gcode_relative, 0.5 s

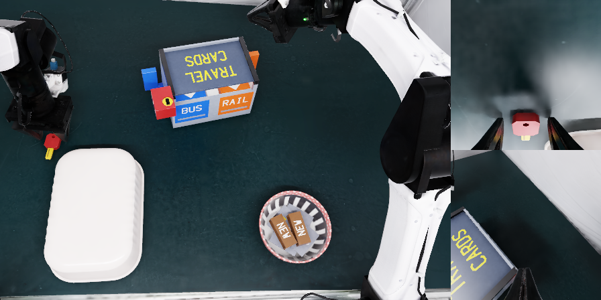R 548 -129 179, 43 69 -58, 85 -53 0, 0. L 373 276 18, -14 1 -99, -10 -99 0, 46. Camera 1 2 714, 43 -10 -90, -5 -99 9

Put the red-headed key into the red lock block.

T2 G91 G1 X-0.1 Y-0.6 Z12.4 A-0.6 B-0.1 C-0.1 S0.0
